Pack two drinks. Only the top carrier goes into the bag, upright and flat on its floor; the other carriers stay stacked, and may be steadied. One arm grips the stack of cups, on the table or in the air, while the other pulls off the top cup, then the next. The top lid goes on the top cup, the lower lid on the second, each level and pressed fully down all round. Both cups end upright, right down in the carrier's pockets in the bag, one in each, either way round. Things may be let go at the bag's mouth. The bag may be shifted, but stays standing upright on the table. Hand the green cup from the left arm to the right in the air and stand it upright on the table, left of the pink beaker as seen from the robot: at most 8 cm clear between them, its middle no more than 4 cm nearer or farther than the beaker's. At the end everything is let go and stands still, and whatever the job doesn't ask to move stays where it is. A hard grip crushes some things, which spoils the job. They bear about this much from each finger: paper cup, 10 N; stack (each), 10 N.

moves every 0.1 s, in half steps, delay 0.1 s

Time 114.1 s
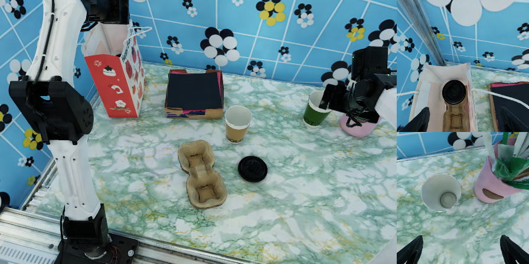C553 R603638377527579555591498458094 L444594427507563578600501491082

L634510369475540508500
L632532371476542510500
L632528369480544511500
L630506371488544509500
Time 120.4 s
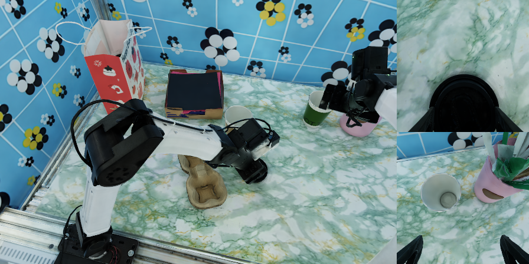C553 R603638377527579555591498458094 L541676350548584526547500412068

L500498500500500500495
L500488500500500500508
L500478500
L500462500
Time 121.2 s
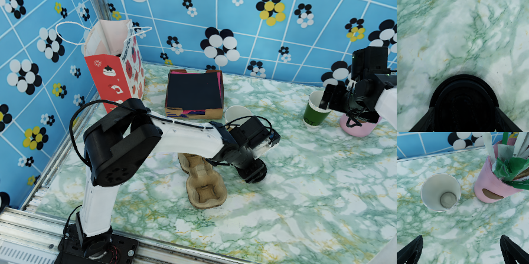C553 R603638377527579555591498458094 L541672350545586524547500412068

L494344512503498493500
L478332519501492498500
L462330529500488500500
L431354557499478502500
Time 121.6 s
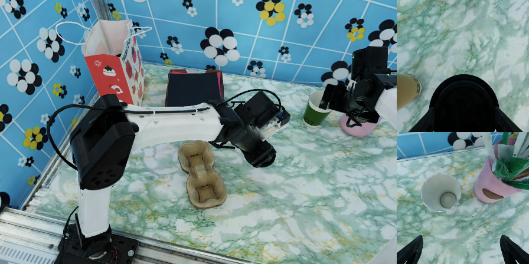C553 R603638377527579555591498458094 L543649353549583527548500412068

L406382575499470504500
L397452577497466505500
L404504573497466505500
L429526549497474503500
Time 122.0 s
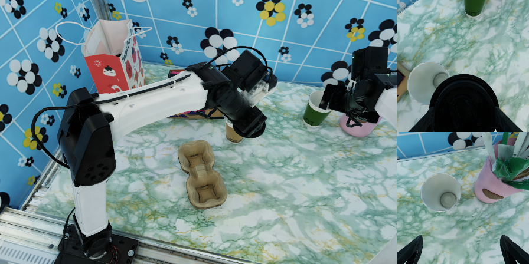C553 R603638377527579555591498458094 L530639367542584534561501421068

L453524536500482500500
L481496523504490493500
L496478517508494490500
L501470512508496490500
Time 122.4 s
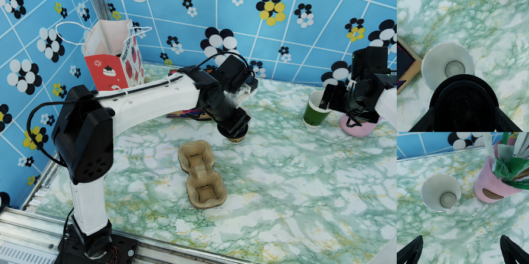C553 R603638377527579555591498458094 L524646370537587533566501425068

L500468510506496492500
L498470509506496492500
L496470507504496493500
L497472507504496493500
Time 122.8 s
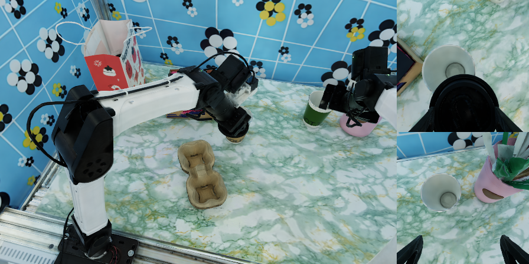C553 R603638377527579555591498458094 L525645370538586534566500425068

L497476505505496495500
L499486504
L500496502
hold
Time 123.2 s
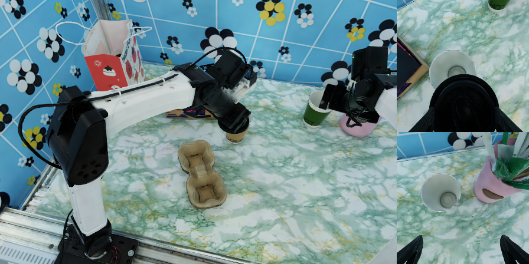C553 R603638377527579555591498458094 L524642371540584537567500426068

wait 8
L507504511
L514506524
L522508540
L527514553
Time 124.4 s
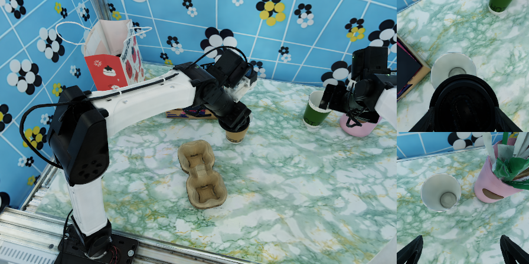C553 R603638377527579555591498458094 L526641373541583538568500427068

L525522554
L522526550495504505500
L515532531495504505500
L508538517495506505500
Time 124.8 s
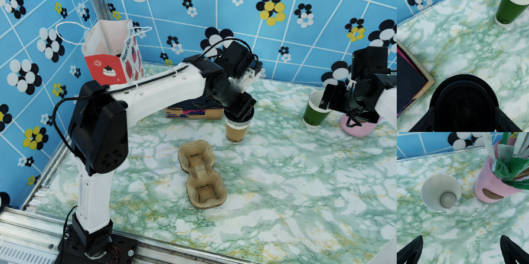C553 R603638377527579555591498458094 L530642383540582540570501428068

L503536503495506503500
L502528501495506503500
L502528501495506503500
L502528500495504503500
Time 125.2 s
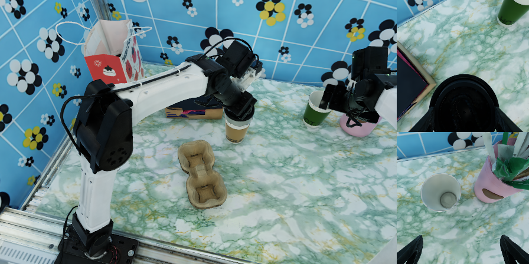C553 R603638377527579555591498458094 L530643383540582540569502428068

L502528500495504503500
L502528500495504503500
L502526500495504503500
L502518500
L501506498
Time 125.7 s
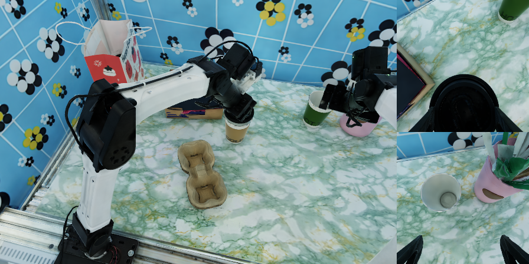C553 R603638377527579555591498458094 L530647383539584538568501427068

hold
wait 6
L500504498
L498510499
L498518499
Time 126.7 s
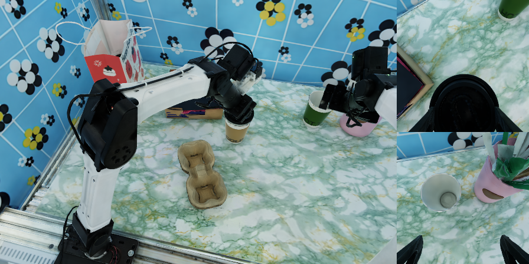C553 R603638377527579555591498458094 L530648383539584537568501427068

L498522499
L500518500
L500514500
L495518495498500500500
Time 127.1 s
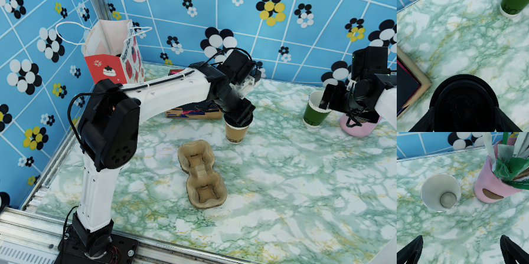C553 R603638377527579555591498458094 L530651383539584537568501427068

L492516494
L492512494
L492512494
L490512492
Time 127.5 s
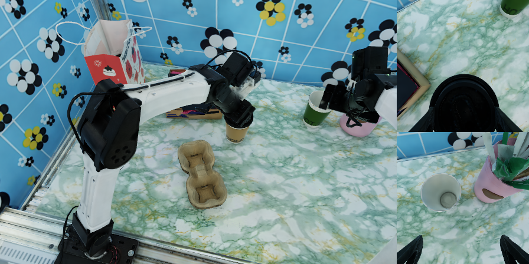C553 R603638377527579555591498458094 L530652383540584538568501427068

L490512492
L490512492497500505500
L490512492495500505500
L490512492495500505500
L490512492495500505500
L490512492495500505500
L490510492497500505500
L490510494497500505500
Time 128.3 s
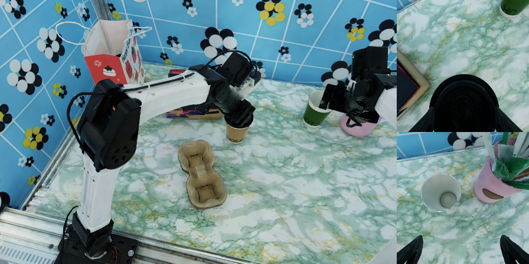C553 R603638377527579555591498458094 L530652383540583538568501427068

L492510494497500505500
L492510494495500505500
L492510494497500505500
L495508495
L495508495
L495508495
L495508495
L495508495
L495508495
L495508495
L495508495
L495508495
L495508495
L502494501500500498500
L508482506505500495500
L516464515510500490500
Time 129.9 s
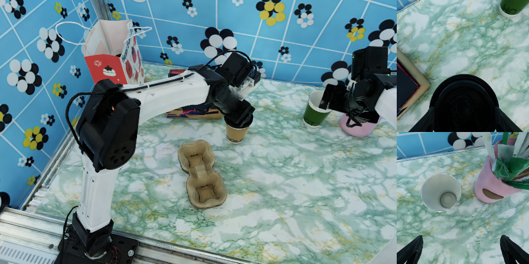C553 R603638377527579555591498458094 L530652383540583538568501426068

L524448523515500484500
L529424528520500479500
L534400533525500474500
L531360528523500474500
L526318525523500474500
L512280526528496471500
L494266526532492468500
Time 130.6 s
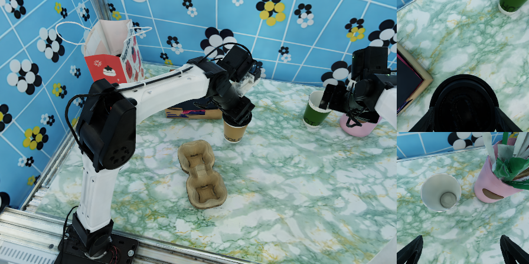C553 R603638377527579555591498458094 L529642382539585537568501426068

L443290521530482470500
L403302522533472472500
L377310526536464471500
L367320529536460471500
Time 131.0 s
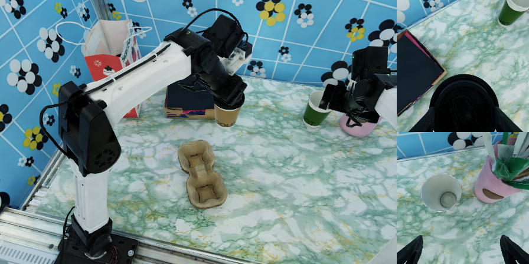C553 R603638377527579555591498458094 L514623381536583542574502433068

L369332528536458471500
L371342528537458473500
L369348526537458475500
L368346524540460476500
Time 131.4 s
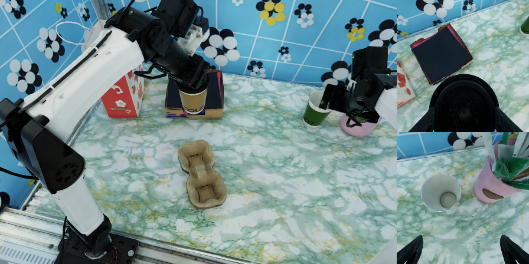C553 R603638377527579555591498458094 L489609381527581552586504450068

L366344525540460476500
L364336523542462478500
L364328523546462477500
L364328517548464479500
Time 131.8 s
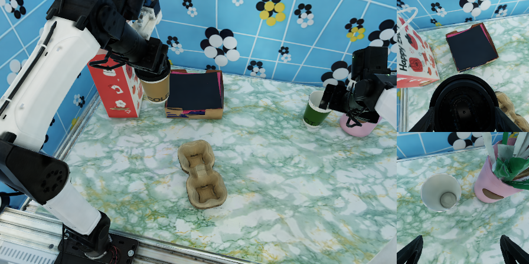C553 R603638377527579555591498458094 L467600381516580558595504468068

L376338512547470483500
L389344509546476485500
L423364512545486490500
L449386520539492493500
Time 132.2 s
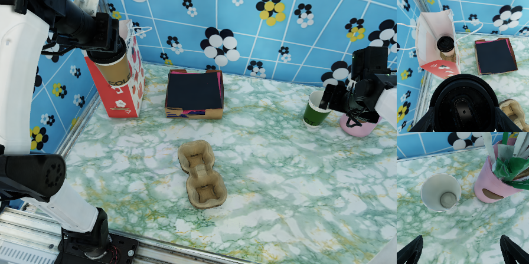C553 R603638377527579555591498458094 L441584380504574567600502492068

L484416526534500494500
L499426531534504494500
L507428531536504496500
L507420531540504495500
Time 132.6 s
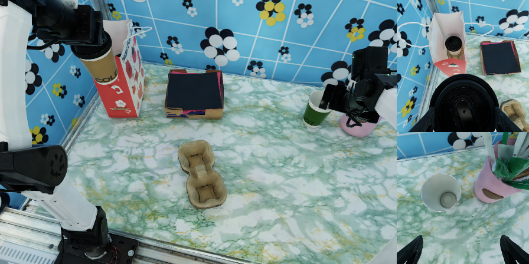C553 R603638377527579555591498458094 L439584379504576565600501493068

L506418534542502496500
L506418534542502496500
L504418534542502496500
L503422532540502497500
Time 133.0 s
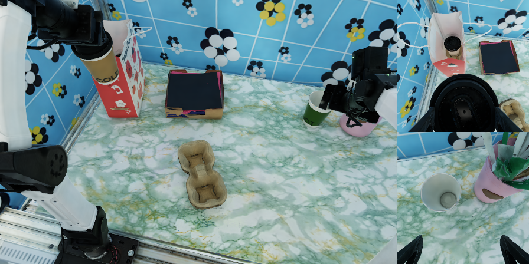C553 R603638377527579555591498458094 L439582379505574567600500492068

L502434528534500498500
L501448524529500500500
L501460522522500499500
L501474522516500500500
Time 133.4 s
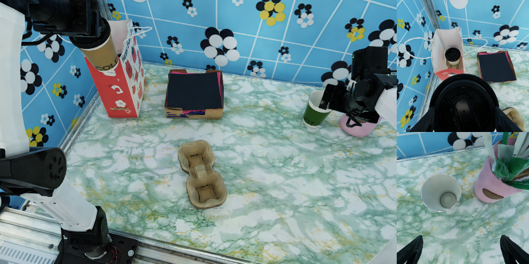C553 R603638377527579555591498458094 L439575381506566575600500492068

L500486518510500500500
L501494512
L499502506
L499508502
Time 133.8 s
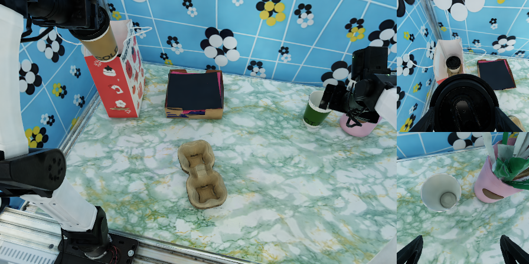C553 R603638377527579555591498458094 L439573383506562579600500492068

L500510502
L500506500
hold
hold
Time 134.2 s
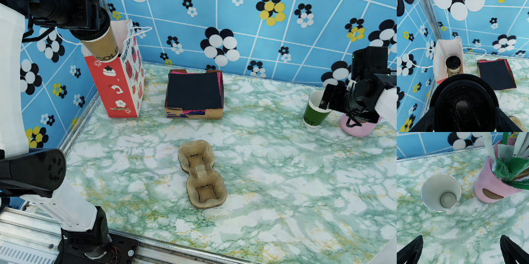C553 R603638377527579555591498458094 L439573383506562578600500492068

L493502516
L489502533500496500500
L479502570504494499500
L472508603504492499500
L465508625512490499500
L465504633518492500500
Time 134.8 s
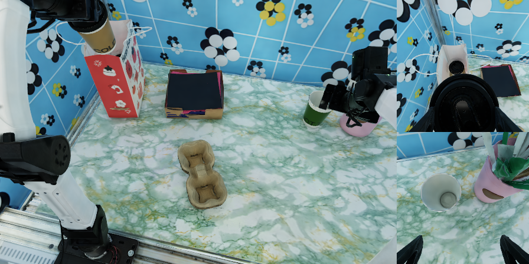C553 R603638377527579555591498458094 L435574396503560580600500496068

L469518624516492500500
L471530622512492499500
L478568593492494500500
L485606567473496500500
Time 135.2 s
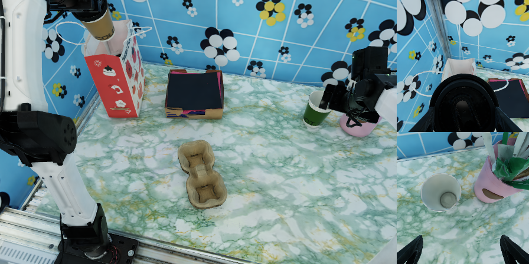C553 R603638377527579555591498458094 L431580413500558582600501499068

L491626539461496501500
L494634518455496500500
L495632503453498501500
L495634497451498501500
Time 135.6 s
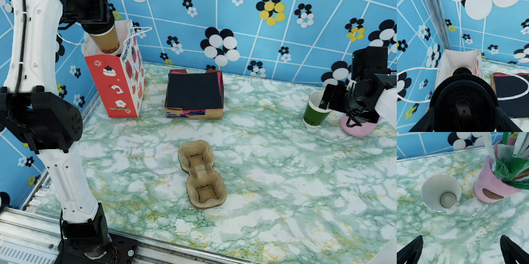C553 R603638377527579555591498458094 L430595418500570571600500500068

L497632495457498502500
L496626493466498502500
L496608491474498502500
L497570497488498503500
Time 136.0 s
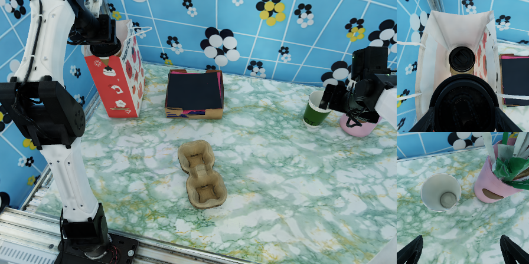C553 R603638377527579555591498458094 L430614417501583556600499500068

L498516500
L497488503507498504500
L498474500509498504500
L497476497507498504500
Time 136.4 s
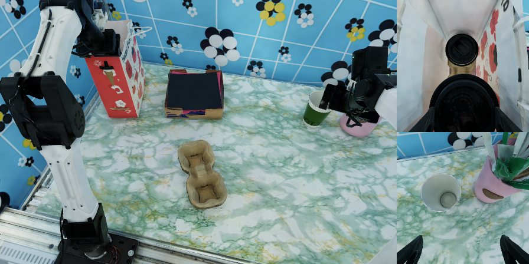C553 R603638377527579555591498458094 L430622418501585552600499500068

L499480494
L498484492
L500490492
L501496494
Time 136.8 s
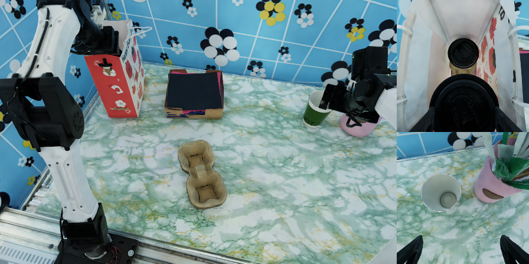C553 R603638377527579555591498458094 L429619417499584555600500501068

L501504496
L500506498
L501506498
hold
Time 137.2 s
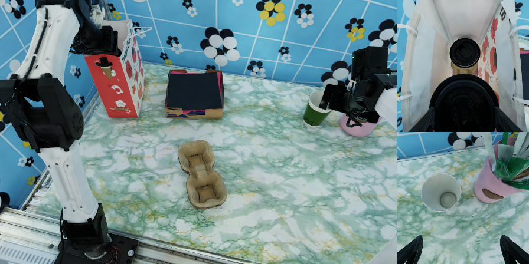C553 R603638377527579555591498458094 L429619417498584555600501501068

hold
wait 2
L502502500500502498515
L502502500500502498515
L502502500500500498509
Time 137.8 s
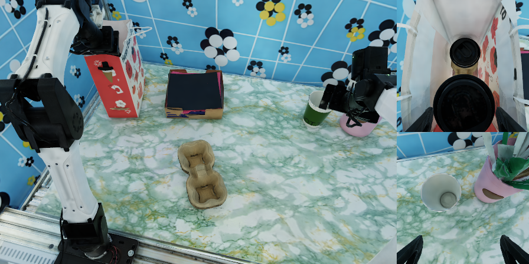C553 R603638377527579555591498458094 L429620417498584554600501501082

hold
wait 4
L499486496504500499500
L500474492506502501500
L500446484514502499500
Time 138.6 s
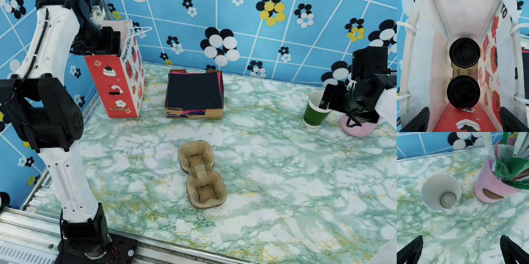C553 R603638377527579555591498458094 L429619416498584554600501501082

L503422477520504499500
L504398472524504499500
L503384470527504500500
L502384473522504499500
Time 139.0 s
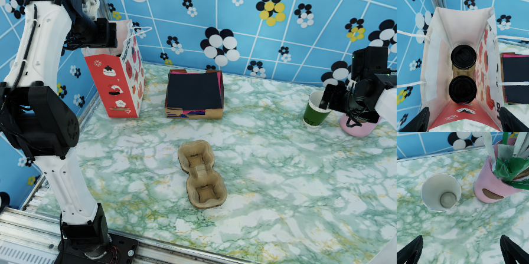C553 R603638377527579555591498458094 L430606412499577564600501501082

L500386471516504500500
L498414474510502500500
L496454482504502499500
L495516495490502500500
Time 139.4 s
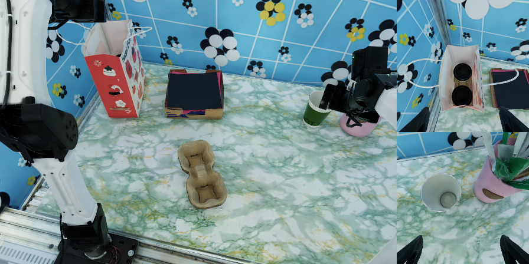C553 R603638377527579555591498458094 L431583408500565576600501500082

L493536504485502499500
L494532510488502501500
L495528513492502500500
L493524516492502500500
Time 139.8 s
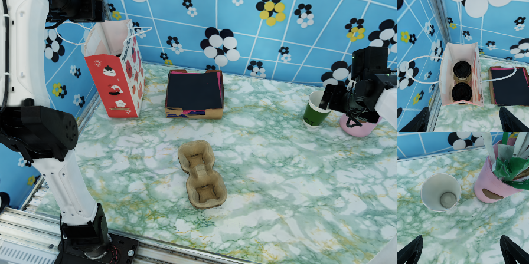C553 R603638377527579555591498458094 L431585406500568574600500500082

L493522516494502499500
L495520513
L497514507
L500506500
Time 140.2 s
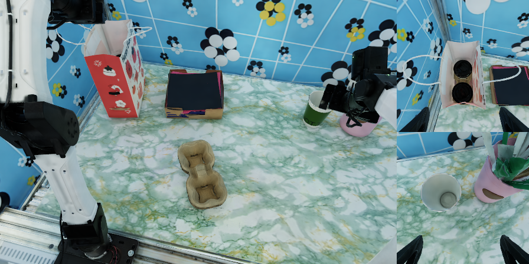C553 R603638377527579555591498458094 L430587408500569572600500499082

L500504500
L500504500
hold
hold
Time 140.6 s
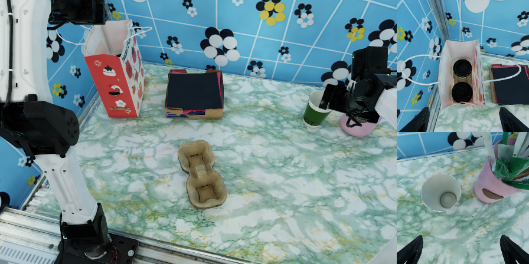C553 R603638377527579555591498458094 L430588408501570572600500499082

hold
hold
hold
hold
hold
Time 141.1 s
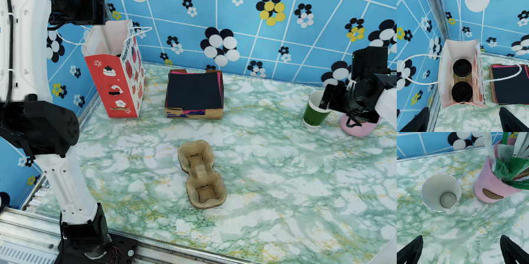C553 R603638377527579555591498458094 L430588408501570571600500499082

hold
hold
hold
hold
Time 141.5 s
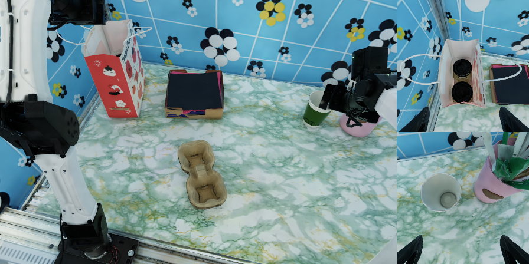C553 R603638377527579555591498458094 L430588408501570571600500499082

hold
hold
hold
hold
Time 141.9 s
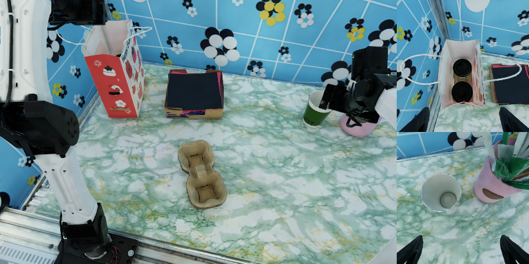C553 R603638377527579555591498458094 L430588408501570571600500499082

done
